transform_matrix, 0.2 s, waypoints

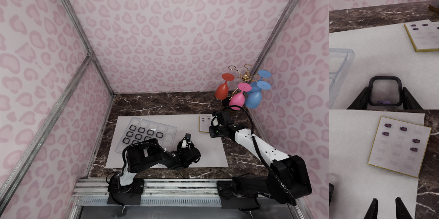R 303 -210 105, 44 13 -89, 16 -98 -6, 26. L 264 -50 40, 88 -17 -44, -19 -98 -1, 48. Camera -117 36 887, 60 6 -79, 4 -100 -5
right matrix: 0.881 0.163 0.444 0.303 0.118 -0.985 0.128 -0.210 0.458 -0.061 -0.887 0.105; gripper: 0.026
left matrix: 0.430 -0.192 0.882 0.264 -0.095 -0.981 -0.168 -0.050 0.898 -0.012 -0.441 0.040; gripper: 0.048

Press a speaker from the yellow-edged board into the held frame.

right matrix: 0.818 0.193 0.542 0.315 0.154 -0.981 0.117 -0.219 0.554 -0.012 -0.832 0.109; gripper: 0.029
left matrix: 0.438 -0.182 0.880 0.260 -0.104 -0.983 -0.152 -0.042 0.893 -0.025 -0.450 0.025; gripper: 0.044
